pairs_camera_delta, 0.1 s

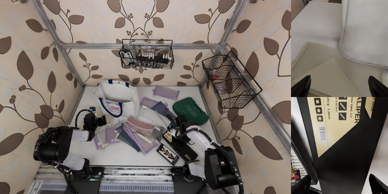R 225 313 842, 1 65 76, 78 -49 40, 94. L -359 155 962, -10 -27 96, 99 -12 7, 94. Camera 896, -1 -63 -78

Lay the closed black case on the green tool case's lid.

R: position x=+1 y=+1 z=+9 rotation rx=+0.8 ry=-0.6 rz=-0.7
